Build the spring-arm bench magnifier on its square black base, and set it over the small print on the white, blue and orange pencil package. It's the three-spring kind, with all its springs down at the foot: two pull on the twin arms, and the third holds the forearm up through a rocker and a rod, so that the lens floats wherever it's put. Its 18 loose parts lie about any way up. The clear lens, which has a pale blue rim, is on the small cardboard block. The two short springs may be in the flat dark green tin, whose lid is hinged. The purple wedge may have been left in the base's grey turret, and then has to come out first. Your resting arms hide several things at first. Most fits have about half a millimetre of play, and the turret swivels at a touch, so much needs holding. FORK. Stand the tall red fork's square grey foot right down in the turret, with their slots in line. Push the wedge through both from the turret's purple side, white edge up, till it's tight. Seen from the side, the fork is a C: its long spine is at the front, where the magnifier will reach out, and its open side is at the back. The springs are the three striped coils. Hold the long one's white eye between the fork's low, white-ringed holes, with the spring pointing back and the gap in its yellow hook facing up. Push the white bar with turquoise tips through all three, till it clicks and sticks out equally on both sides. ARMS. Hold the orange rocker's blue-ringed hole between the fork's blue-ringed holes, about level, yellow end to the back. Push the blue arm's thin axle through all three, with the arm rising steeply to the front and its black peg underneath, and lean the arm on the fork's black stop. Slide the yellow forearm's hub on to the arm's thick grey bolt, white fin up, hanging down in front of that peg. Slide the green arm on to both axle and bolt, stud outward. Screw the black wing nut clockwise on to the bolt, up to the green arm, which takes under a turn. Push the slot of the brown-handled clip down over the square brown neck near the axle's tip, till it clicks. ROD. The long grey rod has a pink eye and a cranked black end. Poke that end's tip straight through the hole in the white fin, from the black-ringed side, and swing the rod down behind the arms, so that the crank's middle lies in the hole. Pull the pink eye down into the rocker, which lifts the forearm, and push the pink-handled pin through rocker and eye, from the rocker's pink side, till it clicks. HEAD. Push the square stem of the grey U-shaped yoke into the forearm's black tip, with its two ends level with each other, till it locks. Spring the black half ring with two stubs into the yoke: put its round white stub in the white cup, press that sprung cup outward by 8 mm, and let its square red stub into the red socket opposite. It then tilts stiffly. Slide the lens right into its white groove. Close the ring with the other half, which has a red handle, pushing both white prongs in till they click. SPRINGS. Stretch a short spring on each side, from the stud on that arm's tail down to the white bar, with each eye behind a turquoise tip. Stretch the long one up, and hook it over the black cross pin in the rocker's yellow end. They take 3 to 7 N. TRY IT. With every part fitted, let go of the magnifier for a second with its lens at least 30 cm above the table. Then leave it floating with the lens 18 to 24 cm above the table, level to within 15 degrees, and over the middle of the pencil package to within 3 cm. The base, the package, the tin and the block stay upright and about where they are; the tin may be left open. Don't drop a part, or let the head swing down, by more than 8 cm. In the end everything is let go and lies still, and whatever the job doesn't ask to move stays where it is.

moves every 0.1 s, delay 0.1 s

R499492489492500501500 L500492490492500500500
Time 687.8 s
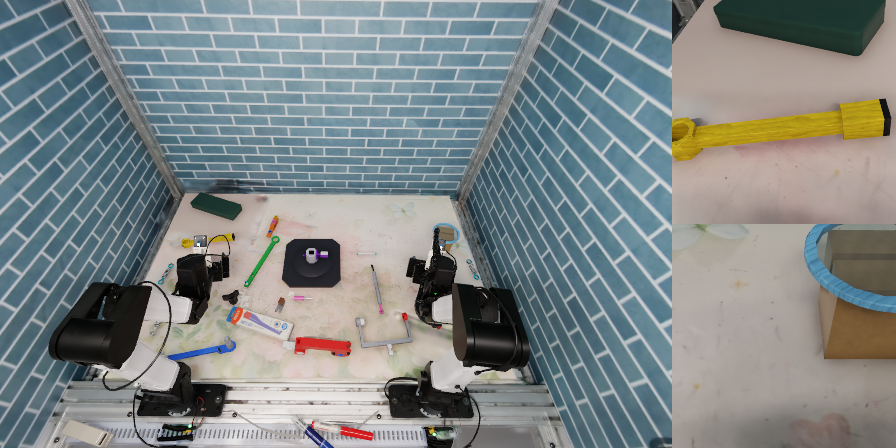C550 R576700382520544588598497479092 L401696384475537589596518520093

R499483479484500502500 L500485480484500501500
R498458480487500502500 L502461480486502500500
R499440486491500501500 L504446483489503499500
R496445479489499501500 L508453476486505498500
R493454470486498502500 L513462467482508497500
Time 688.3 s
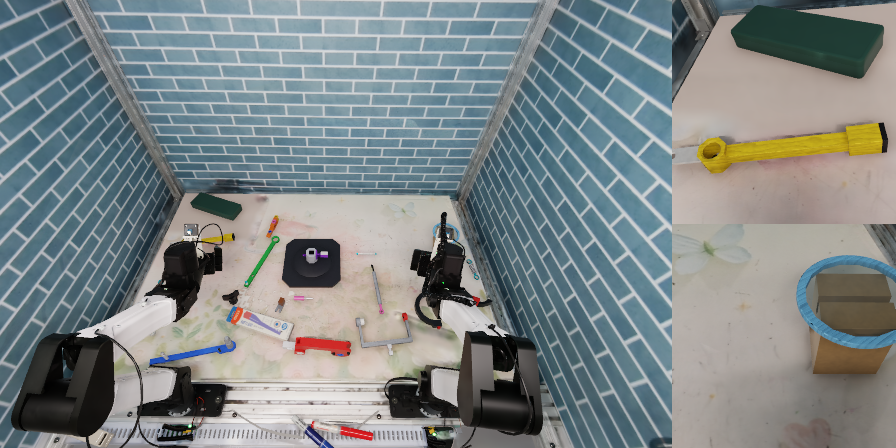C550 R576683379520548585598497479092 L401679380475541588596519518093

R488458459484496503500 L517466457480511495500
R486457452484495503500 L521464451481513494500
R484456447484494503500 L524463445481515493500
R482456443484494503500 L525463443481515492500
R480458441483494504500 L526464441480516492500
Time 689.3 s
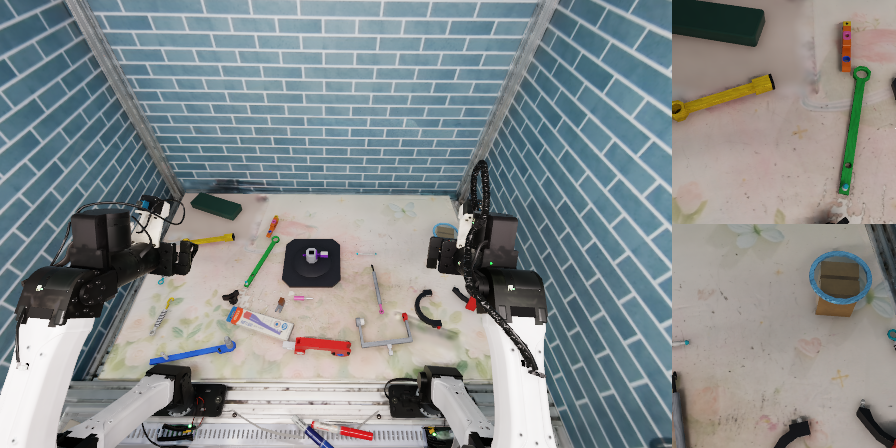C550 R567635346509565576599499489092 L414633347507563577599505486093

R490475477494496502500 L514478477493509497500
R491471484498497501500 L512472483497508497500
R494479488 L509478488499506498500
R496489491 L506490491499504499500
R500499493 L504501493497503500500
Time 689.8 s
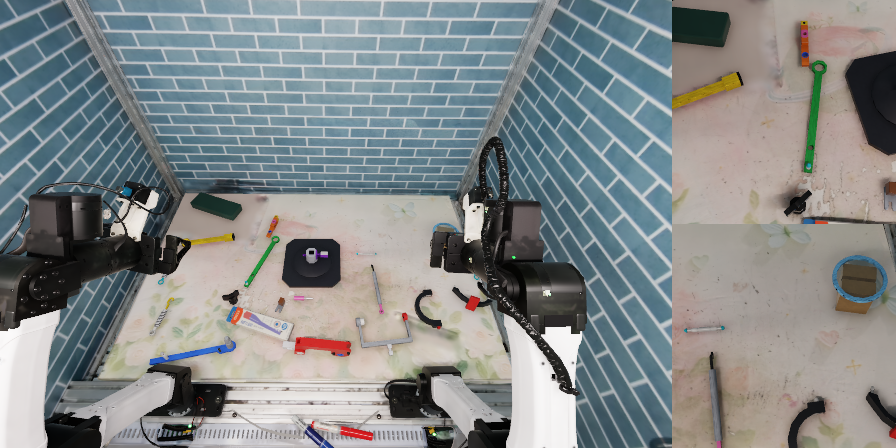C550 R562622340503566575600500495092 L418621340516565574598501478093

R501500495 L504502496498503500500
R501498497 L504500498
R501497498 L504499499
R501496499 L503499499
R501497499 L502498499
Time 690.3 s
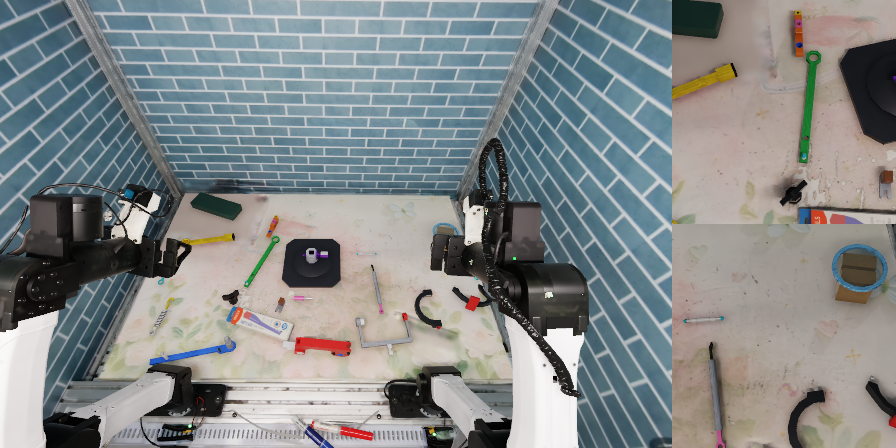C550 R562623338504568574600500495092 L418622339517567572597501477093

L501498500
hold
hold
hold
hold
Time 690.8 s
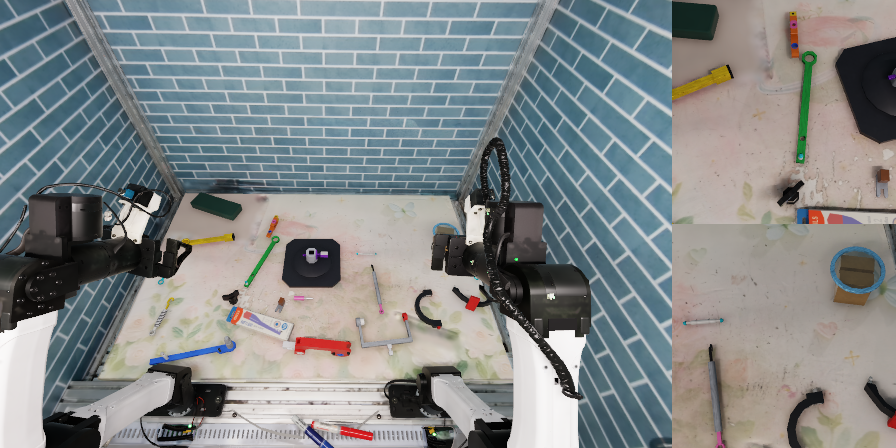C550 R562622338504567574600500494092 L419622339518567572597500475093

R493501511500494500460 L505502503498503501460
R487502521500489499460 L511505506496507502460
R481503530500484498462 L517507509495510503470
R477502535502480498482 L518510510494511504491
R474505538502478498490 L522510509493513505495
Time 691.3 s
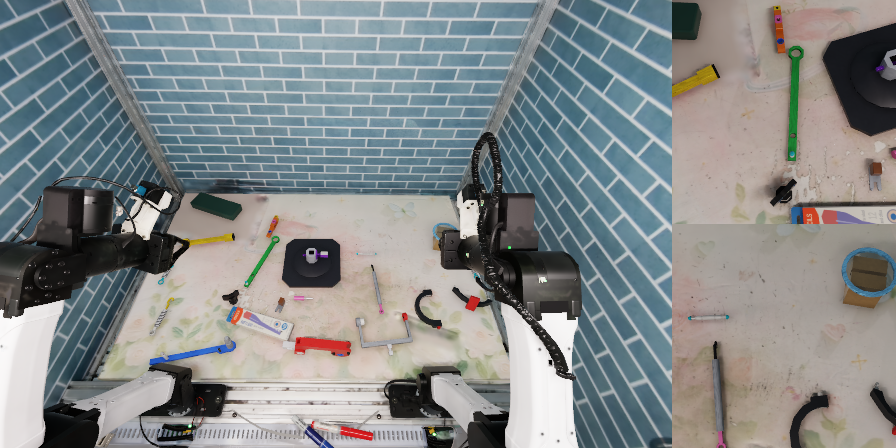C550 R560624343500569572600499501041 L422623341522570568595501468048

R472509539502477499500 L525510509493514505500
R473511536501478499500 L525509507494514505500
R472515536500478499500 L526511505494514505500
R470516536501477500500 L528513504494514506500
R472515531501478500500 L526510502495513505500
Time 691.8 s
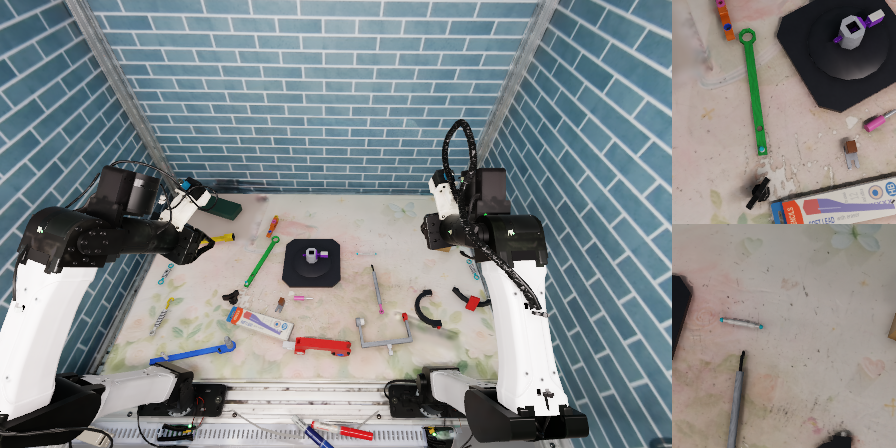C550 R553629358486573567597498523036 L434628346529578555586503450046

R471516530502478501500 L526511501495514505500
R469518531502477501500 L527513501494514506500
R470519528502478501500 L526512499494513506500
R469521528502477501500 L529514497494514506500
R469523527502476502500 L529515495494514507500
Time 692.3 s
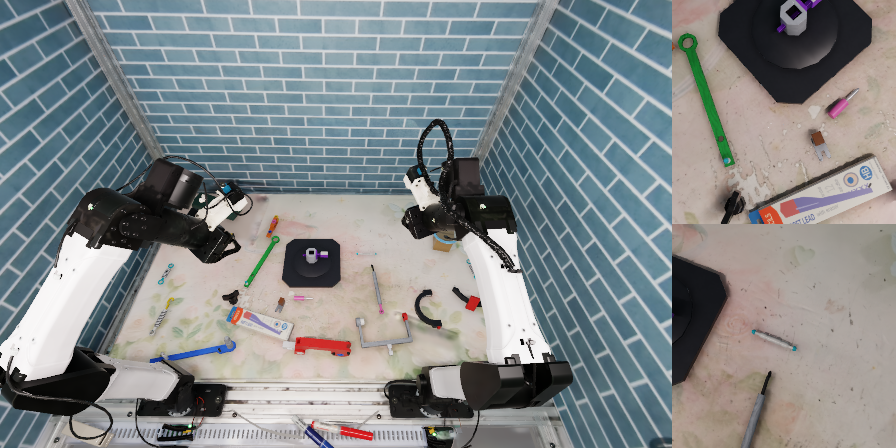C550 R546637370472575561590498543036 L447633348534584543574504433046

R470521524503478502500 L527514494495514506500
R469525523503477503500 L528515493495514507500
R467526522503476504500 L529517491495514507500
R469524519503478504500 L527515490495513507500
R468527518503477504500 L527517489495514508500
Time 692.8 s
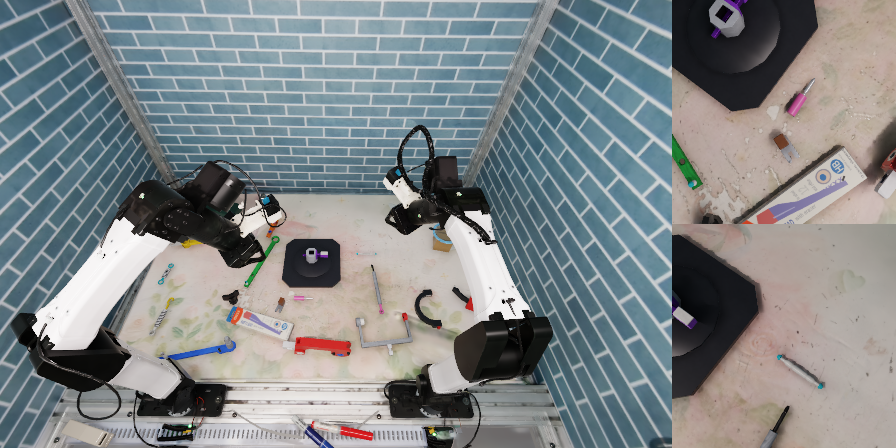C550 R537647380459574553578499562036 L460639345535589529558504419046

R467529516503476505500 L527518487495514508500
R469526513503478505500 L525517486495513508500
R469530512503477506500 L525519484495514509500
R468531510504477507500 L526520482496514509500
R469529508504478507500 L523519482496513508500
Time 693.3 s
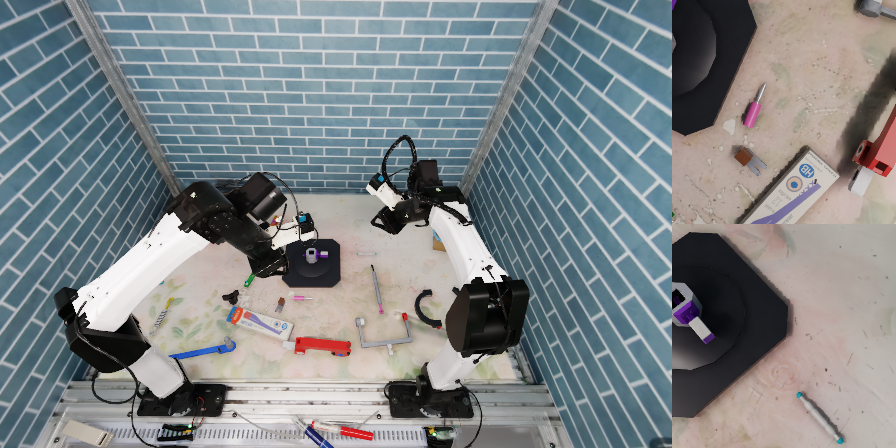C550 R529658388446573543563500578036 L474645341533593517541503409046

R469531506504477508500 L522520480496514509500
R468532504504477508500 L522520480496514509500
R470530502504478509500 L521519479497514509500
R470533499504478509500 L520522475496514510500
R470534497504478510500 L519522474497514510500
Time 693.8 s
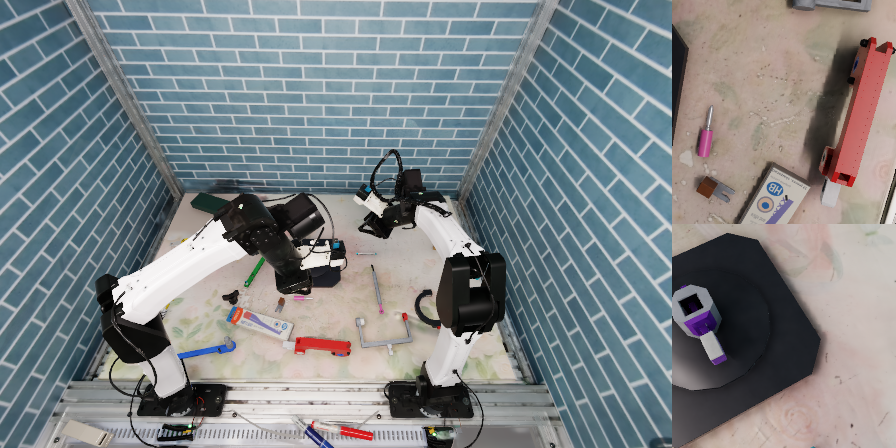C550 R521672393435569532545500590036 L486653333527596507521501402046

R472532495504479510500 L517521474497513510500
R472533493504479511500 L516522473497513510500
R472534491504479512500 L515522472497513511500
R473533489504479512500 L514522472498512510500
R475536485502480512500 L506516481499508509500
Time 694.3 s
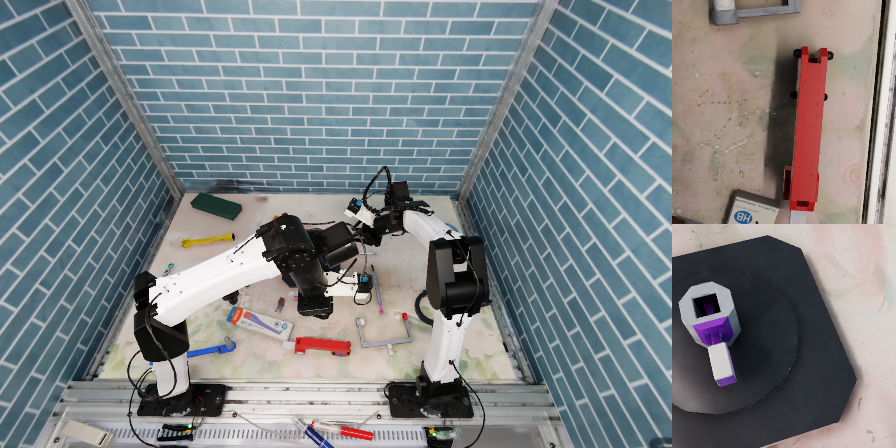C550 R512687395424562520524498597036 L498662321519598498499498400046

R477535482500482511500 L497509491499504507500
R481532481499485511500 L492503500500500505500
R482527481499487511500 L491501502500499504500
R484521481499488510500 L490503501500499505500
R486516482499489510500 L490503501500499505500
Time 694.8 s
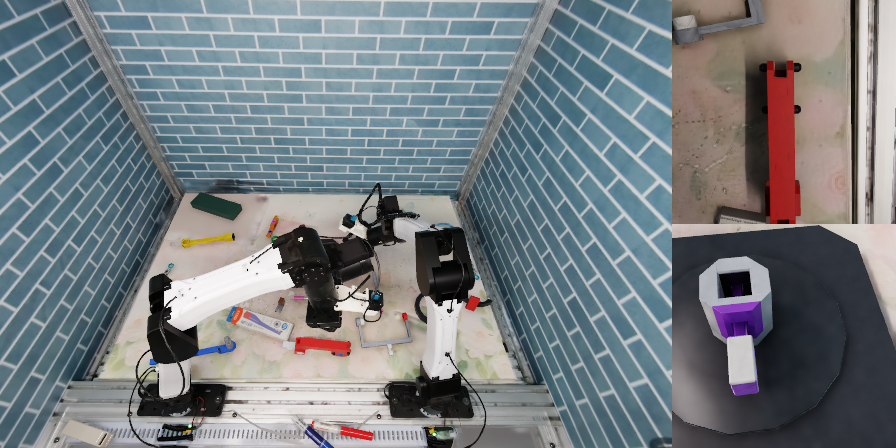C550 R508699394418556510511498599036 L500663317517599497494498400046

R488514482498490509500 L491503502500499504500
R490513482497492508500 L494502502500499503500
R492512481495493507500 L496502502
R492511481495494506500 L498502501
R492511481494494506500
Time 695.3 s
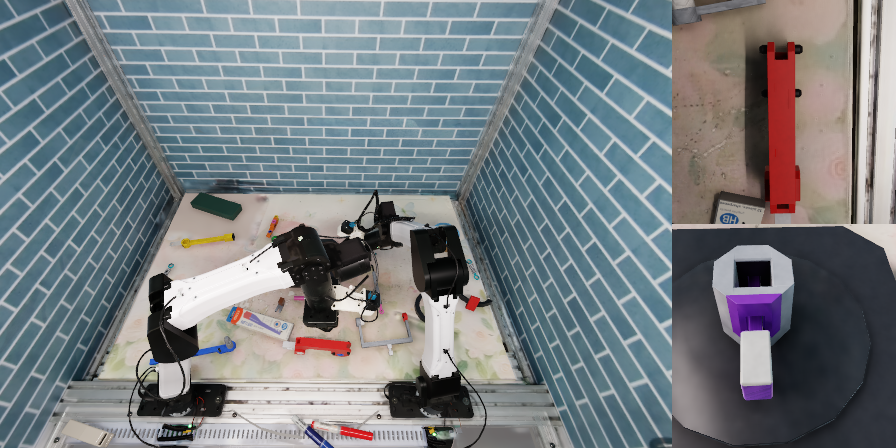C550 R506703393416553507505495600036 L498664318513599497495498400046

R492512481494494506500
R493512481493495506500
R494509481494495505500
R495505482494496505500
R494503483494496505500
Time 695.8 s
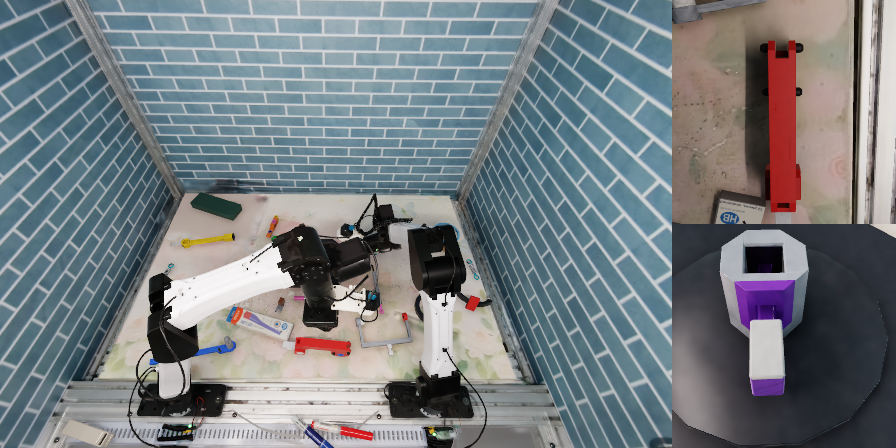C550 R505706392415553505503496600036 L498664318513599497495498400046

R495503483494496505500
R495503483494496505500
R496503485495497504500
R497503489495498503500
R498501493497499502500
